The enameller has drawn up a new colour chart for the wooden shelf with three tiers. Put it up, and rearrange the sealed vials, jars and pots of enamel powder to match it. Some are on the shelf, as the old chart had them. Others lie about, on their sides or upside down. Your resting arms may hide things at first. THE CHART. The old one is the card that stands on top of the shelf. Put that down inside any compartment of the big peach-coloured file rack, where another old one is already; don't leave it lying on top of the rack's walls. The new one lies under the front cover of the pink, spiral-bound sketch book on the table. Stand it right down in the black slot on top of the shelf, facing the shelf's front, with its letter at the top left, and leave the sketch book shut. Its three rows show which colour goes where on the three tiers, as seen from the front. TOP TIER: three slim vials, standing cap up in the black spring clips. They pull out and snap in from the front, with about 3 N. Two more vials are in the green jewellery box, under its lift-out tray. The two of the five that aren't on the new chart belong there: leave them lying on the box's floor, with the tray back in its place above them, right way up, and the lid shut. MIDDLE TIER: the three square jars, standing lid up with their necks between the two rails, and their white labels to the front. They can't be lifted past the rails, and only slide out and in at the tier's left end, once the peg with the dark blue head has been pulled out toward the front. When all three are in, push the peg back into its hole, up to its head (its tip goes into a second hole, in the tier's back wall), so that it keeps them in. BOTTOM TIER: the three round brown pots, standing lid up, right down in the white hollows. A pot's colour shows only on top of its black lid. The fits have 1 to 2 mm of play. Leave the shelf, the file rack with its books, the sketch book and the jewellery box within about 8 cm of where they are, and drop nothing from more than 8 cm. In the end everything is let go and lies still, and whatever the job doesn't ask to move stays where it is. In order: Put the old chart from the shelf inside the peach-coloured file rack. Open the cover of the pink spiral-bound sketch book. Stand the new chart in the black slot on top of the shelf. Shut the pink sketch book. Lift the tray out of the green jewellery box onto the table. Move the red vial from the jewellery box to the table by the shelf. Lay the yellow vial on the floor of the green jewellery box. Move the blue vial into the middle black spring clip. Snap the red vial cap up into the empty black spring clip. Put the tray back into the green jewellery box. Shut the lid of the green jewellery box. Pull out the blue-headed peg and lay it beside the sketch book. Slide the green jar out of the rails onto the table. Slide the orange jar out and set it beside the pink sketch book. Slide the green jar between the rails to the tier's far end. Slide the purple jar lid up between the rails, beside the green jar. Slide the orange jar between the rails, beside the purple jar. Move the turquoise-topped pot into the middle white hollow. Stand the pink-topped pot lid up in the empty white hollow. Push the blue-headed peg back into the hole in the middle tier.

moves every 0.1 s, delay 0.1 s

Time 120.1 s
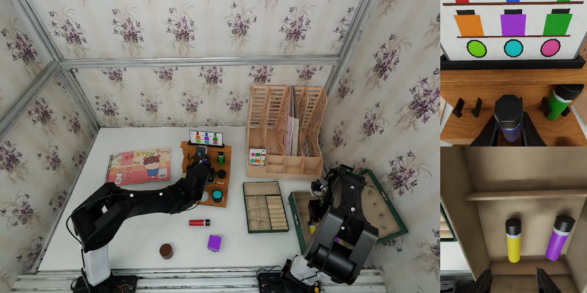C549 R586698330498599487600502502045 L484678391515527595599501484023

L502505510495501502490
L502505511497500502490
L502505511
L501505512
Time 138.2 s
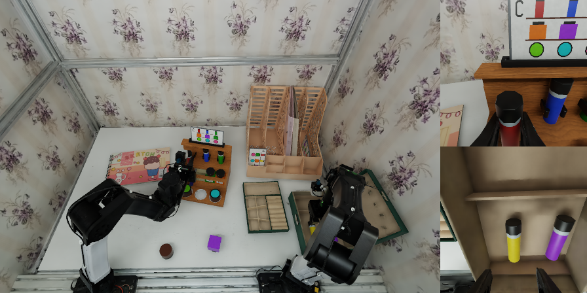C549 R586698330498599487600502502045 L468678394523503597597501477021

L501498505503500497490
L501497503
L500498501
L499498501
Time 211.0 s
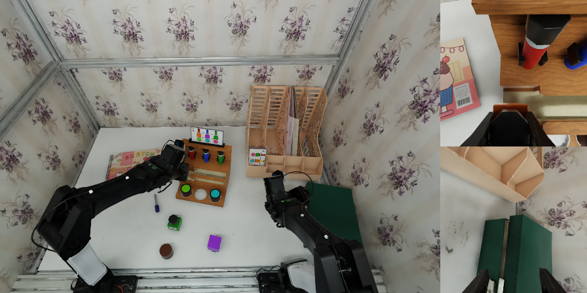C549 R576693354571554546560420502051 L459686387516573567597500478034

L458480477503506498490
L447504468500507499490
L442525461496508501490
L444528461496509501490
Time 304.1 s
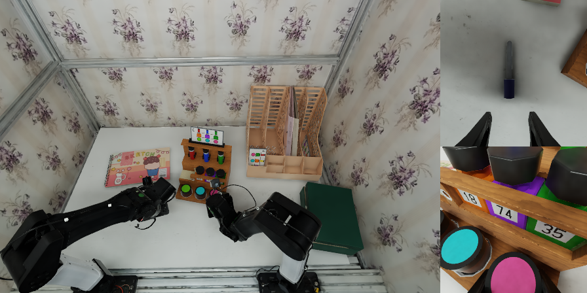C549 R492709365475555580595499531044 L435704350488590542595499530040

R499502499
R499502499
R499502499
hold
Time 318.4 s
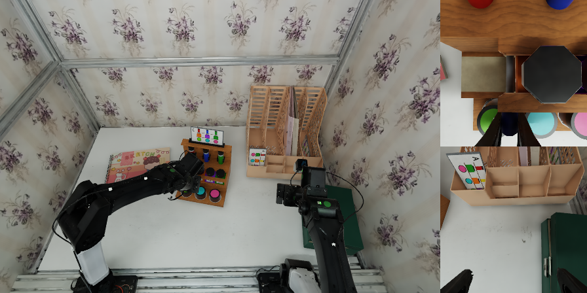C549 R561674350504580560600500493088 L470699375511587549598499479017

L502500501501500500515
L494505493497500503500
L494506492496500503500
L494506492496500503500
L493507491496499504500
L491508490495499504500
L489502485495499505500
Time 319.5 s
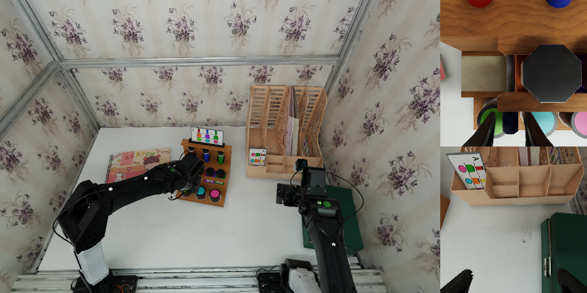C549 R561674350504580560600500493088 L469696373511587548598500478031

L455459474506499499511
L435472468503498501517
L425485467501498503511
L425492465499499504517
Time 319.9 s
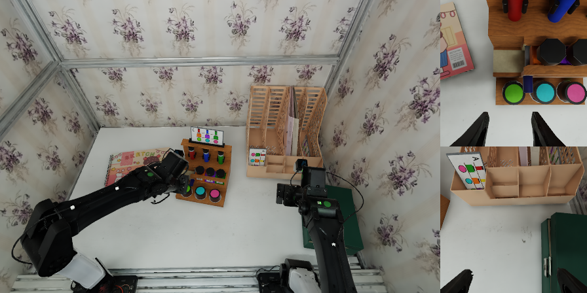C549 R561674350504580560600500493088 L455683367513582556598497480052

L428496461497502504511
L433495460497503503516
L436494461498505502511
L439494463499504501516
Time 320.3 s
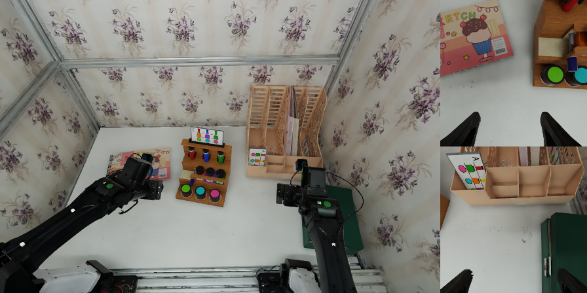C549 R561674350504580560600500493088 L431677359510579560599499484073

L441495465499503500511
L448497471500499500511
L456499476500496499506
L478505482
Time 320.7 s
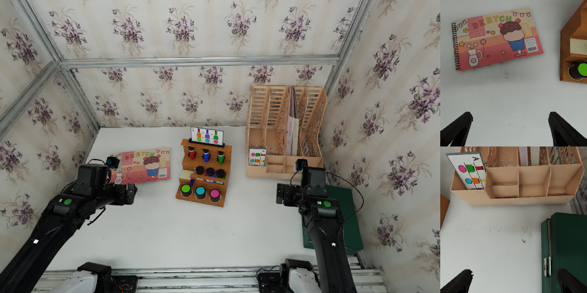C549 R561674350504580560600500493088 L409671354505575566600500493088

L494510486496502499500
L505512489495505499500
L506512489495504499500
L505512490495503499500
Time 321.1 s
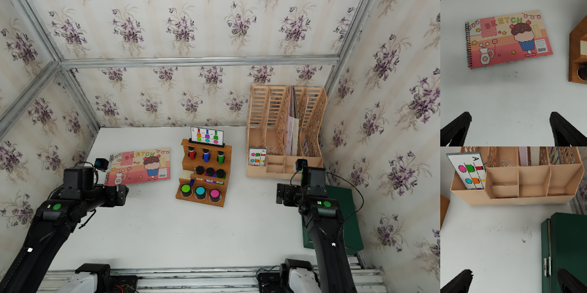C549 R561674350504580560600500493088 L406670353504574567600500494088

L505511490495503498500
L505509491496503499500
L503505494498502499500
L502502497
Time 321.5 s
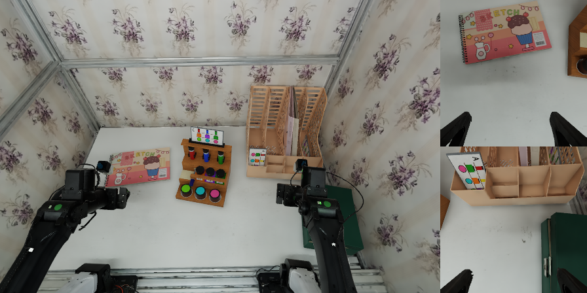C549 R561674350504580560600500493088 L407673351506577564600499492088

hold
hold
hold
hold
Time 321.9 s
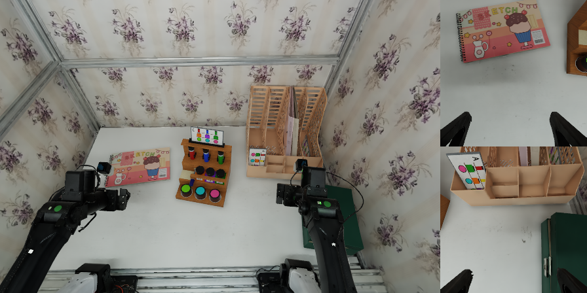C549 R561674350504580560600500493088 L408673350507577563600498491088

hold
hold
hold
hold
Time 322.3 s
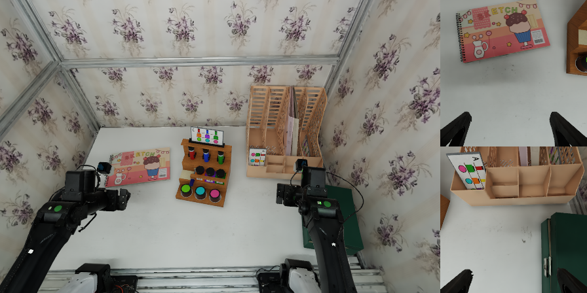C549 R561674350504580560600500493088 L408673350507577563600498491088

hold
hold
hold
hold
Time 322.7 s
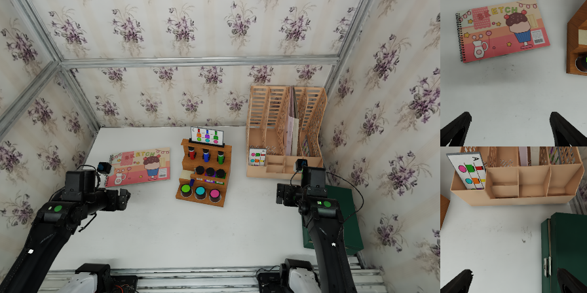C549 R561674350504580560600500493088 L408673350507577563600498491088

hold
hold
hold
hold
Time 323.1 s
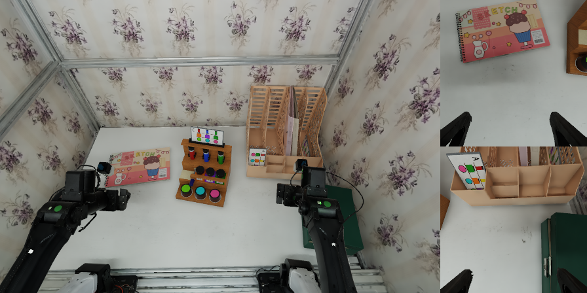C549 R561674350504580560600500493088 L408674350507577563600498491088

done
